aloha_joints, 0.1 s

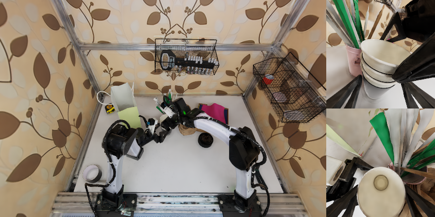R joints 39 116 94 -29 -7 -7, 402 48 140, 42 49 -76, 76 -65 -1, 91. L joints -20 122 33 82 33 -11, 384 73 84, 61 -79 -9, -75 -61 26, 78. Camera -120 68 893, 63 1 -77, 1 -100 0
[-0.349, 2.121, 0.584, 1.430, 0.580, -0.191, 0.85, 0.680, 2.019, 1.640, -0.502, -0.122, -0.130, 0.99]

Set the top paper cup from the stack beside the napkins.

[-0.350, 2.120, 0.584, 1.428, 0.571, -0.189, 0.84, 0.678, 2.033, 1.668, -0.504, -0.132, -0.136, 1.00]
